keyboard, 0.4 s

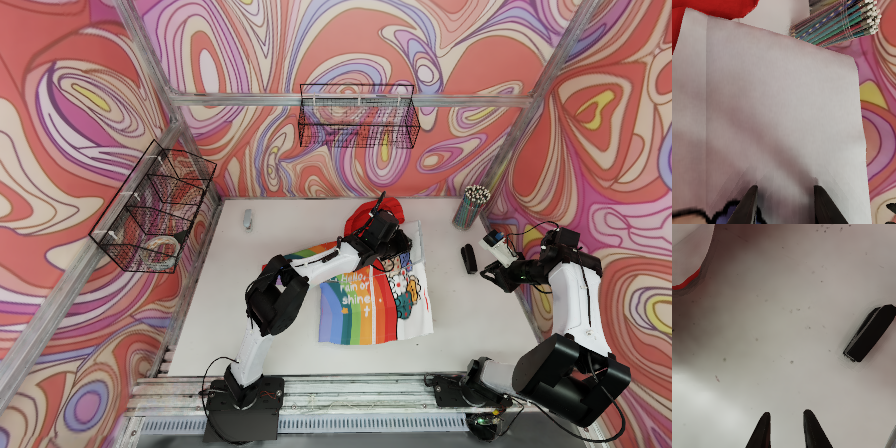R 423 680 391, -34 82 46, 82 2 57, 19. L 222 708 506, 72 54 44, 63 -77 -9, 30. Camera 878, 0 77 64, 100 0 0

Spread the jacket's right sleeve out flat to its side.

L> d1 x4
